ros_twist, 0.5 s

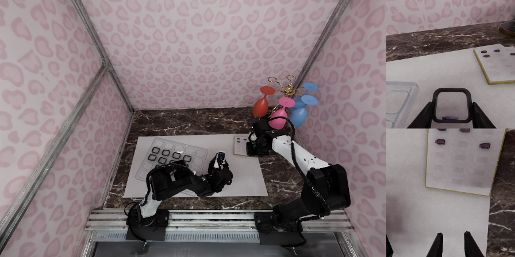R 307 -217 107, 22 11 -97, 2 -99 -11, 27. L 293 -54 67, 94 -17 -31, -19 -98 -3, 47. Camera -117 36 887, 60 6 -79, 4 -100 -5

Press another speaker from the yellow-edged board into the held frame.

right_twist: {linear: {x: -0.008, y: -0.033, z: -0.008}, angular: {x: -0.04, y: -0.30, z: 0.14}}
right_gripper: {position: 0.030}
left_twist: {linear: {x: -0.035, y: 0.008, z: -0.041}, angular: {x: 0.00, y: 0.10, z: 0.02}}
left_gripper: {position: 0.044}
